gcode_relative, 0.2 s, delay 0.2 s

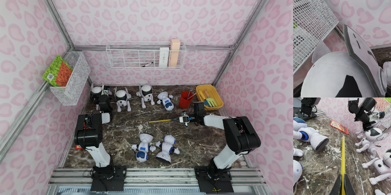R 287 -90 131, -1 98 -19, 87 10 48, 6. L 467 435 184, 81 58 -10, 41 -68 -60, 93. Camera -116 70 884, 62 2 -79, 1 -100 -1

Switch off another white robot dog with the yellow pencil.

T1 G91 G1 X0.0 Y0.0 Z0.0 A0.0 B0.0 C0.0 S0.0
T2 G91 G1 X-21.3 Y-5.3 Z14.6 A-2.4 B2.3 C-0.9 S51.5
